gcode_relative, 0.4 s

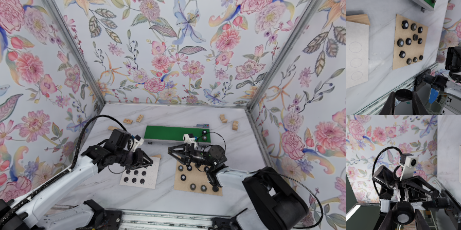R 248 -11 224, 13 99 9, -11 11 -99, 28. L 211 94 169, 13 -72 -68, 7 -68 73, 24. Camera -44 -36 809, 65 4 -76, 6 -100 -1

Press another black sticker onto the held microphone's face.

T1 G91 G1 X0.6 Y0.4 Z-0.7 A0.0 B-0.2 C0.0 S21.6
T2 G91 G1 X13.1 Y-10.5 Z23.5 A-9.6 B0.5 C-2.1 S20.1
